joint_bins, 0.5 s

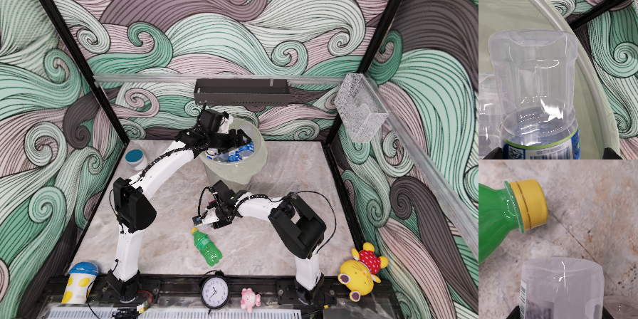R joints 47 109 65 -20 -18 -66, 254 45 41, 8 52 -85, 87 38 31, 50. L joints -33 124 126 -37 20 -41, 465 -80 278, 44 -72 -54, -26 -68 69, 74. Camera -127 -71 879, 64 0 -76, 1 -100 0

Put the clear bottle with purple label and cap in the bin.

128 128 130 126 129 128 117 129 127 129 127 128 128 202
